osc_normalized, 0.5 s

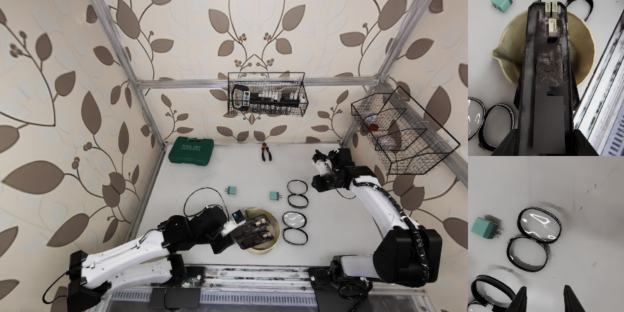R 325 -273 170, 45 15 -88, 29 -96 -1, 31. L 107 95 171, 27 -51 -82, -89 -46 0, 49. Camera -145 48 887, 66 4 -75, 1 -100 -4

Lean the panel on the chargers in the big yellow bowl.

[0.000, 0.000, 0.000, 0.000, 0.000, 0.000, 0.35, 0.068, -0.139, -0.157, 0.362, 0.174, 0.013, 0.18]
